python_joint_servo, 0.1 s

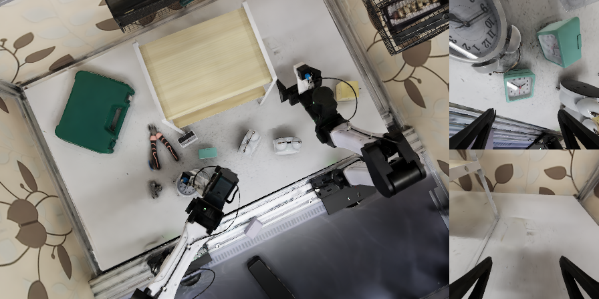R joints 3 89 19 46 2 -1, 380 -289 72, 92 2 -40, 3 -100 2, 94. L joints -60 77 51 -46 -1 -99, 158 67 86, 17 -26 -95, 63 -71 30, 90. Camera 203 41 1104, 5 -3 -100, -43 -90 0
right.servo_j([0.046, 1.546, 0.334, 0.805, 0.034, -0.016])
right.gripper.move(0.094)
left.servo_j([-1.040, 1.352, 0.883, -0.803, -0.012, -1.724])
left.gripper.move(0.090)

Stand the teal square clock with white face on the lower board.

left.servo_j([-1.044, 1.384, 0.904, -0.839, -0.007, -1.729])
left.gripper.move(0.089)
